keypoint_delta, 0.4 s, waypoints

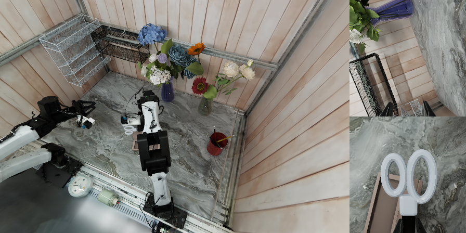R -183 724 432, -47 88 -1, -19 -9 98, 12. L -439 660 538, 66 32 68, -40 92 -5, 32. Camera 860, 1 82 58, 100 -1 0

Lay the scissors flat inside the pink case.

R520514458543515513556522489 L500500500498504500502496500
